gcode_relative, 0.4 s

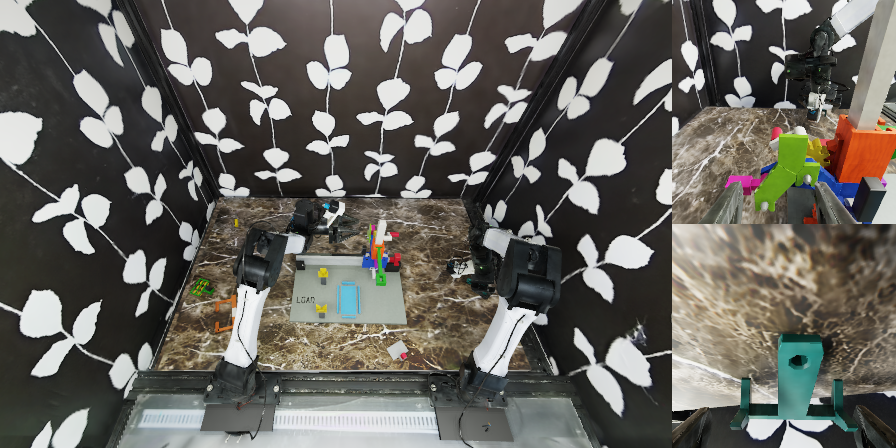R 316 -462 31, -20 -42 -88, 92 -39 -2, 90. L 455 -7 159, -2 -100 0, -100 2 5, 46. Camera -124 59 883, 63 0 -77, 1 -100 1

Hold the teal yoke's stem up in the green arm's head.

T1 G91 G1 X-1.4 Y-1.1 Z-3.5 A0.0 B0.0 C0.0 S90.9
T2 G91 G1 X0.0 Y0.0 Z0.0 A0.0 B0.0 C0.0 S47.0
